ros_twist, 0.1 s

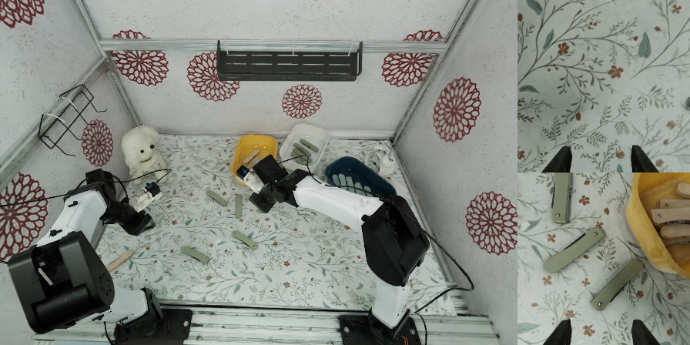R 354 25 109, 42 35 -84, 81 -57 16, 49. L 266 379 90, 29 -20 -94, -61 -79 -2, 46. Camera -102 6 792, 63 3 -77, 3 -100 -1

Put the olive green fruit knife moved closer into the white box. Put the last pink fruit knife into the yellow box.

right_twist: {linear: {x: -0.111, y: 0.062, z: -0.042}, angular: {x: 0.04, y: 0.17, z: 0.01}}
right_gripper: {position: 0.048}
left_twist: {linear: {x: -0.092, y: 0.111, z: -0.016}, angular: {x: 0.03, y: 0.03, z: -0.04}}
left_gripper: {position: 0.047}
